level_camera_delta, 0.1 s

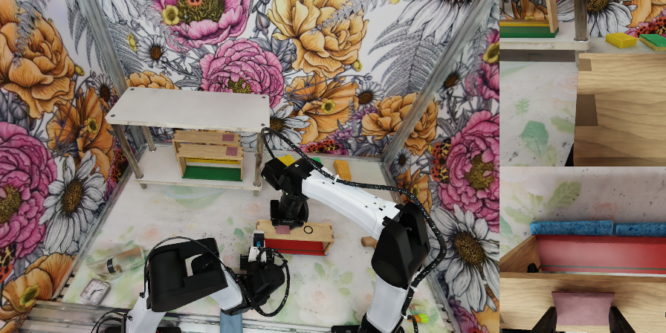R 127 660 387, -2 100 0, 100 2 -3, 43. L 50 738 377, 4 19 98, 100 0 -4, 7. Camera 790, 3 72 69, 100 -4 0

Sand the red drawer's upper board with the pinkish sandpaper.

R452519498496498506489 L486526495495502516493
